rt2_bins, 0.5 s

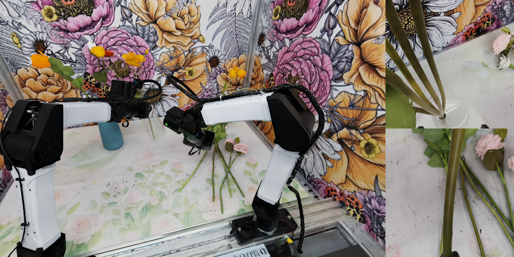R 295 -182 146, 57 -38 -73, -58 -82 -3, 5. L 505 19 210, 77 -45 -45, -50 -86 1, 44. Camera -284 7 633, 80 -20 -57, -25 -97 0

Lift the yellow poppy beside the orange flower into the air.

0 128 132 130 128 123 136 255 117 135 104 137 144 127 133
